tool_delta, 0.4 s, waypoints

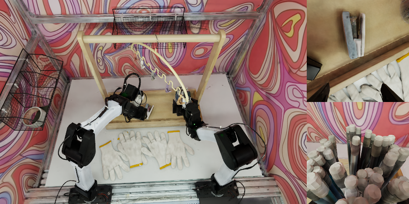R 155 851 579, -17 28 94, 98 0 17, 92. L -81 871 494, 32 92 23, 91 -22 -35, 72. Camera 987, -1 83 55, 100 1 0

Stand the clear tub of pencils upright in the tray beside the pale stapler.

R483500443500499499501 L500500500500500500501
